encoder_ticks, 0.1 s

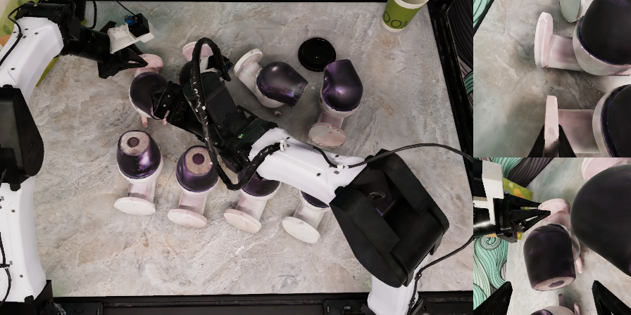R joints 44 113 71 8 -1 62, 392 78 116, 60 59 -55, 0 -68 -73, 86. L joints -3 141 120 -52 42 70, 525 159 64, 18 -68 -71, -98 -19 -7, 12. Camera -1 -21 828, 37 -3 -93, -1 -100 2
2547,3331,2860,2139,2038,2749,86,2011,3649,3412,1459,2526,2849,12

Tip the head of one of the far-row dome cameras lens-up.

2547,3342,2862,2167,2030,2752,86,2011,3649,3412,1459,2526,2849,0
